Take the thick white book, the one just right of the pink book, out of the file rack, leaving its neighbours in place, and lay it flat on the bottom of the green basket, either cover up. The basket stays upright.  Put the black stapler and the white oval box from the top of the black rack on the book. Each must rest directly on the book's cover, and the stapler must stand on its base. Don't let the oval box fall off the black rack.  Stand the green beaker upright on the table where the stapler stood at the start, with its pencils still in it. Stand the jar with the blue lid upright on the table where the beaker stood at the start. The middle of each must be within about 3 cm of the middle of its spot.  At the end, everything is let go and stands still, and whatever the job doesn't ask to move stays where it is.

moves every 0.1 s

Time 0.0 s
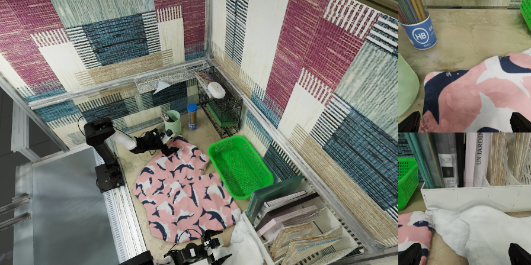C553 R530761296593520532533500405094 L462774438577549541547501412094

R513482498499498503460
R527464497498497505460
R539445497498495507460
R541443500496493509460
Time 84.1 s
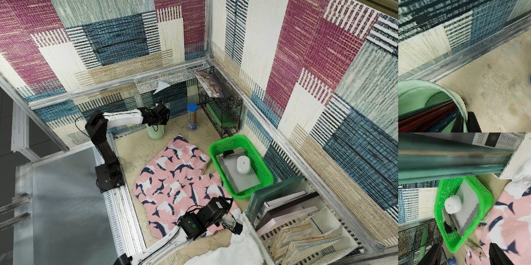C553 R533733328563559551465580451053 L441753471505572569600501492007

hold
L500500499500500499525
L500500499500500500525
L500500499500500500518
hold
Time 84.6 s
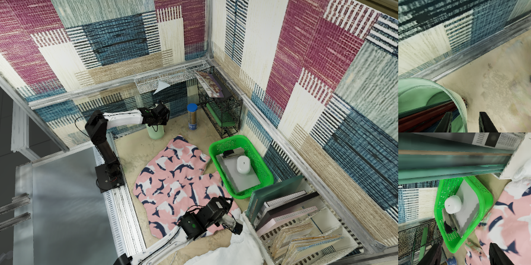C553 R533733328563559551465580451053 L440753471505572569600501492030

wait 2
L504477497
L507455495501501499500
L521453492506503498500
L532465489510505497500
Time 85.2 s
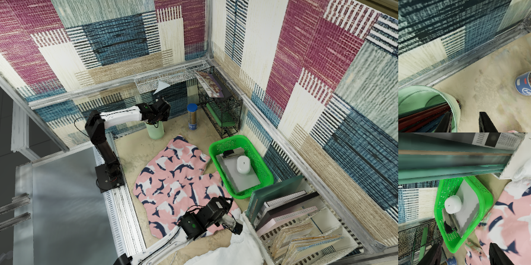C553 R533733328563559551465580451053 L445742470509570571599498489030

L534485485512506500500
L537494490514506500540
L541497496516505499540
L541503499516504499540
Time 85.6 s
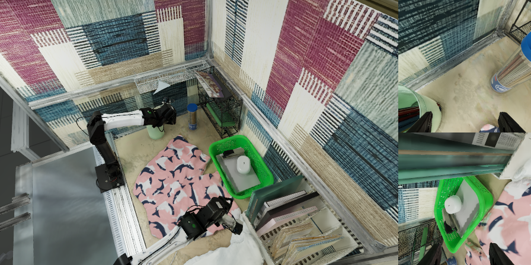C553 R533733328563559551465580451053 L457739465518561577598497480074

L543508501517505500521
L542507503517505499511
L539505505517505498500
L528502505514503498500
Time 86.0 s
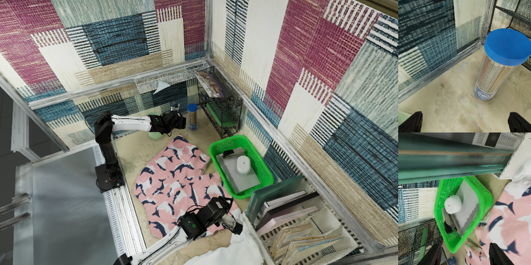C553 R533733328563559551465580451053 L469742464525550583596499472090

L524501505512503498500
L522501504511502498500
L522503504510502499500
L520507502508502500500
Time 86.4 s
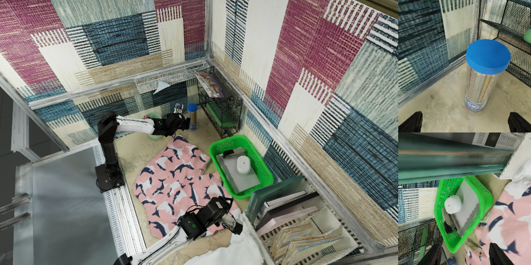C553 R533733328563559551465580451053 L475741465529541586595498468090

L516507502507502501500
L513507501506502501500
L512506501506501501500
L513508500506501501500
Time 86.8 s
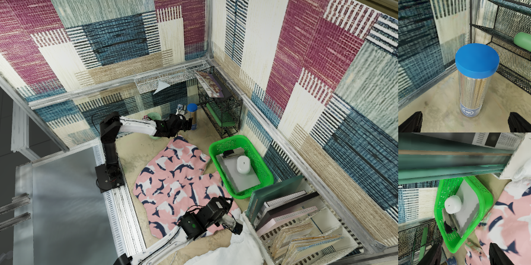C553 R533733328563559551465580451053 L479741465532536587594499466090

L513509500505501501500
L510510500504501501500
L506508500503500502500
L504508500
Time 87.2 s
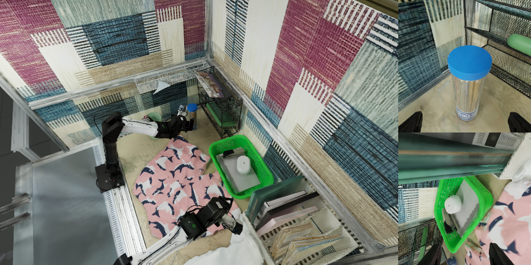C553 R533733328563559551465580451053 L481742465534534588593499465090

L503508500
L503509500
L503509500
L503509500
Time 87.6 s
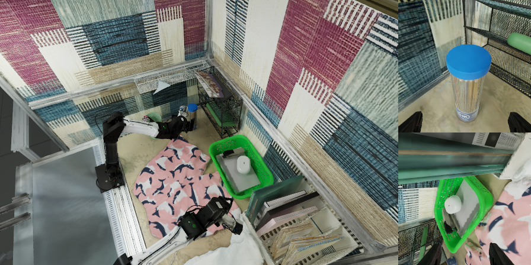C553 R533733328563559551465580451053 L481743465533533588594501465090

L501505500
hold
hold
hold
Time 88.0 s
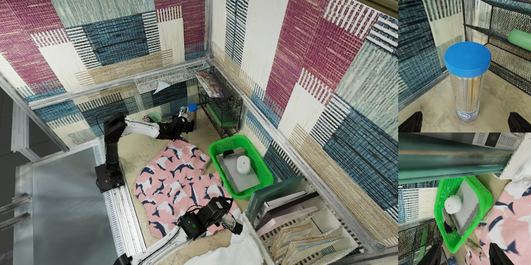C553 R533733328563559551465580451053 L482744465532533589594502465090

hold
hold
L505507512
L510515524
L514518528
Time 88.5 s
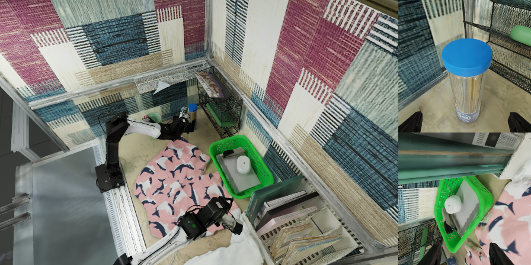C553 R533733328563559551465580451053 L482746466532533589594503465090

L516513533
L517501530500502496500
L519492526501503494500
L516490518501503495500
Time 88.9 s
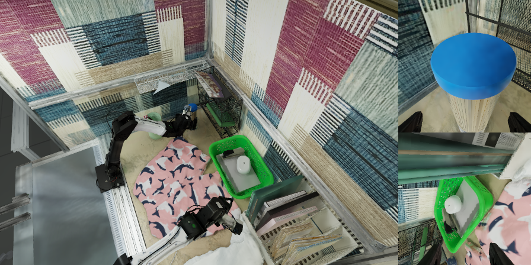C553 R533733328563559551465580451053 L485753476529534589594505467090

L514493515500503496500
L513495514500503497500
L512495515500503497500
L511495515500503497500
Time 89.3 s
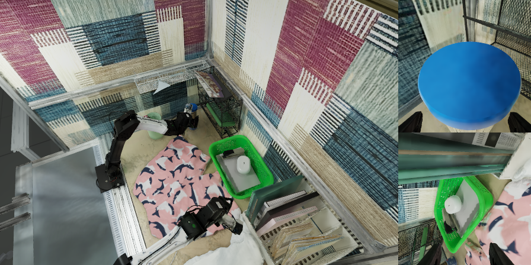C553 R533733328563559551465580451053 L487753480530534589594504466090

L510495513500503497500
L511494512500503497500
L511494512500502497500
L511494512500502497500
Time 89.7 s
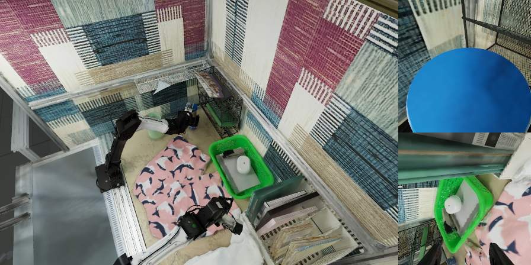C553 R533733328563559551465580451053 L488753483531534589594504466090

L508495509500502497491
L506495507500502498491
L506495505500502498494
L506495504500502497500
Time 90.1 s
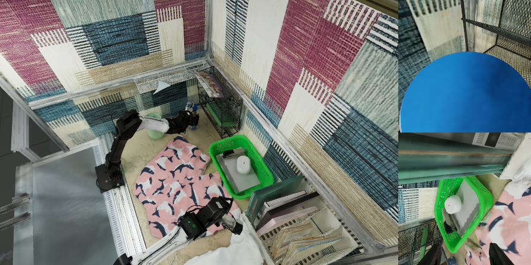C553 R533733328563559551465580451053 L489753483531534589594504466081

L506495505500502497500
L506495504500502497500
L505495504500502498492
L504495503500501498492
